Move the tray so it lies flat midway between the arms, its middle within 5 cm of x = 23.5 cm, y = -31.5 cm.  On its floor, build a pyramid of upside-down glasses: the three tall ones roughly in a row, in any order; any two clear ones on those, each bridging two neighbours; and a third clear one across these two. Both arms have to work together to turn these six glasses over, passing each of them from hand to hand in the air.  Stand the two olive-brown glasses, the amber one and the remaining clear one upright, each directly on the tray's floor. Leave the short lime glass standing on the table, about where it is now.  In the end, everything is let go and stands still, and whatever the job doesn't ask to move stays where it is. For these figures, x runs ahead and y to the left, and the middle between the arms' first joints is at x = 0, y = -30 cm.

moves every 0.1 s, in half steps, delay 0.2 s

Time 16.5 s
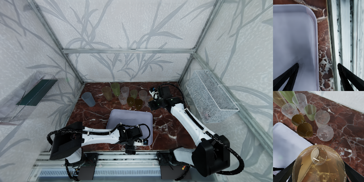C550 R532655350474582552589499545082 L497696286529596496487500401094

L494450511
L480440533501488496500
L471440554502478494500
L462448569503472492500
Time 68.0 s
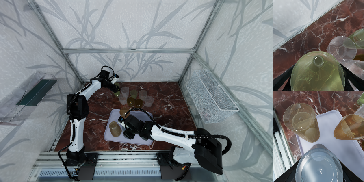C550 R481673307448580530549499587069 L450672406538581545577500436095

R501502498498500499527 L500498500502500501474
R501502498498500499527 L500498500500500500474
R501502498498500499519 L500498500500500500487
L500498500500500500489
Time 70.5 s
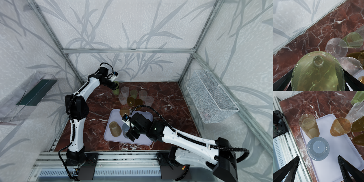C550 R489658306443576531554507584094 L449661404539582543578496437081

R504460544472518546500 L475400450486486449490
R497456546474516550500 L492410441486488446490
R495454549477516553500 L519424429484490442490
R496458548477516553500 L536428427485490441490
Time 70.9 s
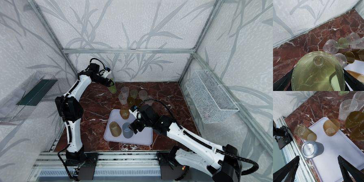C550 R493654313436571530563526573094 L441651401548577543581480445081

R499462547477516553500 L549428437489488439490
R503460548477516553500 L556424444494486440490
R505458549478516554500 L558426448496486439490
R506454550480516555500 L561426451496486439490
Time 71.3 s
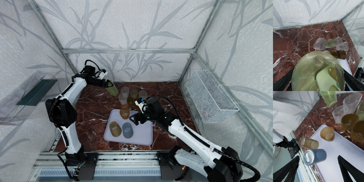C550 R496650323426560531564549560094 L443648390561569539578454458081

R509454550480516555500 L567426453498488438490
R512452550481516554500 L567424453498488438490
R515450549481516554500 L567426453498488438490
R518448549482516552500 L564424453499488439490
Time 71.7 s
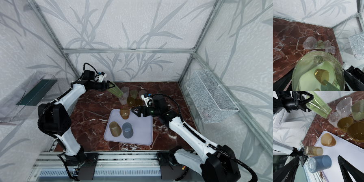C550 R499647332418546535557570543094 L450645383572556541568432473081

R519448550482518552500 L563422455500486437490
R519448550482518552500 L560422455500486437490
R521450551484520553500 L557420456500486437490
R522448553485520552500 L554418456502484438490
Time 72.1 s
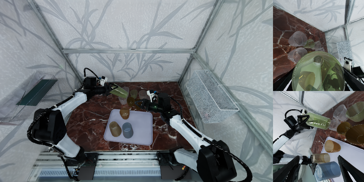C550 R503642341414531541544586526094 L459644376580540545550415486081

R516454535493512538500 L535422471508488453490
R516452532496512535500 L530422475510486457490
R512454530497512533500 L523424477511486460490
R516462532496512532500 L522432472509486462490
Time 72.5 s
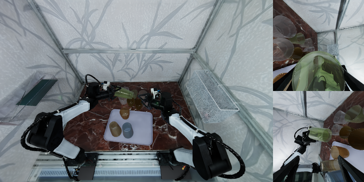C550 R506638349414517549525596510094 L468641369584523549528404498081

R514472524497510523500 L517438475510490470490
R510474520500510520500 L512438479512490471490
R504474518501510518500 L505438481512490474490
R501478518502512517500 L507442475512492474490
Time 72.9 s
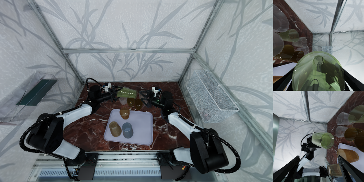C550 R506635353415510551514599503094 L472639367583515553516401503081

R501480518501512516500 L510444475513492477490
R498478516503512515500 L507446475513492477490
R498480516503510515500 L507446475513492477490
R499480514503510512500 L503446477514492478490
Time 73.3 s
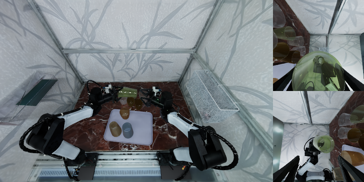C550 R506634356417507555507600498094 L475638365582510556508401506081

R501482511505508509500 L497446480516494482490
R504480505508506506500 L494446485518496486490
R505480504509504505500 L491448485519496489490
R505482504510504503500 L492450484517498491490
